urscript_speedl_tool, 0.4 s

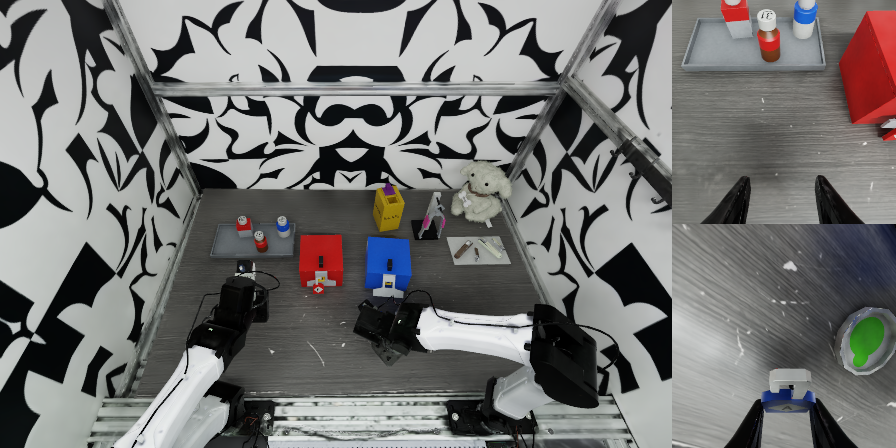R 154 841 290, 8 95 29, 76 -25 60, 31. L -204 782 389, -1 68 73, 100 0 1, 46. Camera 892, 1 78 63, 100 -1 0

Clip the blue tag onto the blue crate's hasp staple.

speedl(in_tool([0.036, 0.040, 0.013, -0.17, 0.50, 0.47]), a=5) # right
rq_move(179) # right
speedl(in_tool([0.000, 0.000, 0.000, 0.00, 0.00, 0.00]), a=5) # left
rq_move(124) # left
